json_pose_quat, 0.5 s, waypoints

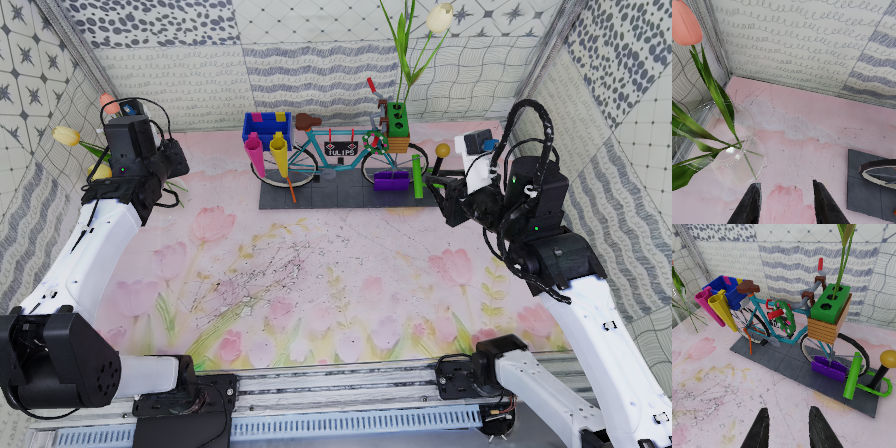R 287 -194 319, 80 48 -35, 47 -87 -14, 22. L 429 327 265, 83 17 -53, 23 -97 6, 31. Camera -117 2 858, 51 -2 -86, -5 -100 -1
{"right": {"position": [0.287, -0.194, 0.319], "rotation": [0.194, -0.807, -0.160, -0.534], "gripper": 0.022}, "left": {"position": [0.429, 0.327, 0.265], "rotation": [0.030, -0.867, -0.118, -0.483], "gripper": 0.031}}

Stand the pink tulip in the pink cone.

{"right": {"position": [0.283, -0.192, 0.317], "rotation": [0.206, -0.815, -0.166, -0.515]}, "left": {"position": [0.514, 0.415, 0.242], "rotation": [0.186, -0.821, -0.305, -0.446], "gripper": 0.032}}
